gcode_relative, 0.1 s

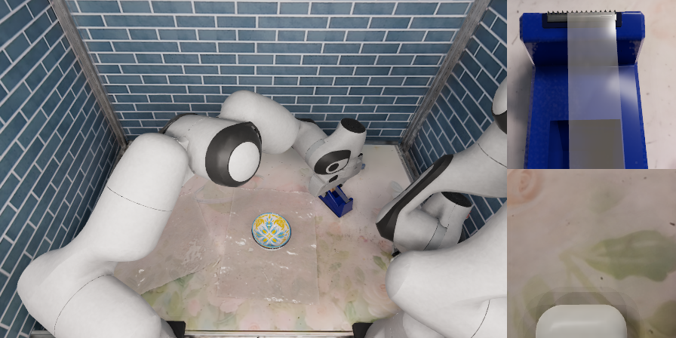R 234 -401 18, -12 11 -99, 88 47 -5, 37. L 471 -224 55, -1 0 -100, -55 84 1, 57. Camera -142 41 863, 65 0 -76, 1 -100 0

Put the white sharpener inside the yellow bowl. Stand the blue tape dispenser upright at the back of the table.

T1 G91 G1 X4.4 Y3.9 Z12.8 A0.0 B0.3 C0.1 S29.5
T2 G91 G1 X2.0 Y2.2 Z17.3 A0.0 B0.0 C0.0 S50.6
